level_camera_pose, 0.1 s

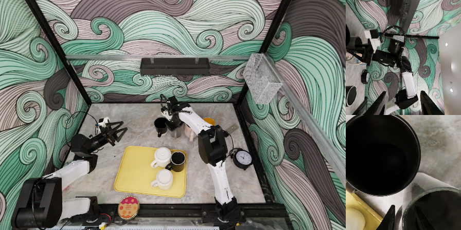R -6 798 574, -20 95 23, 76 1 65, 27. L -236 615 449, 82 -15 56, -17 -99 -1, 48. Camera 898, 0 76 65, 100 0 0
R499700393480595523576501565027 L441654362582485556483401499048

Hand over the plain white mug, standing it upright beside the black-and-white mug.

R499694393480596522576501565028 L441654362582485555483401499048
